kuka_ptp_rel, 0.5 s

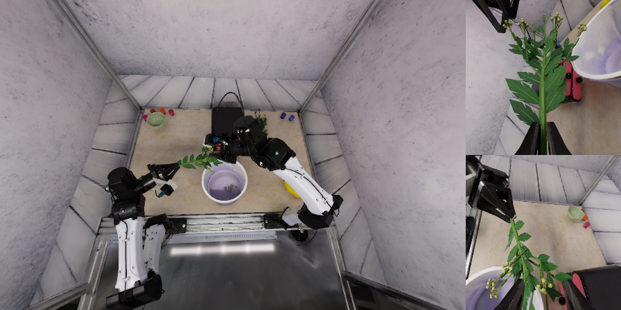R joints 46 93 110 -55 -23 -32, 263 47 374, 26 79 -55, 96 -15 23, 41. L joints 14 40 37 -21 67 82, 226 205 286, 58 -80 -15, -47 -18 -86, 7. Camera 3 18 900, 40 -8 -91, -5 -100 6

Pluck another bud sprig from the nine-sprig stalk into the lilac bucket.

R: PTP_REL {A1 0.75, A2 0.87, A3 -1.02, A4 2.11, A5 0.58, A6 0.47}
R: GRIP(41.1)
L: GRIP(0.0)
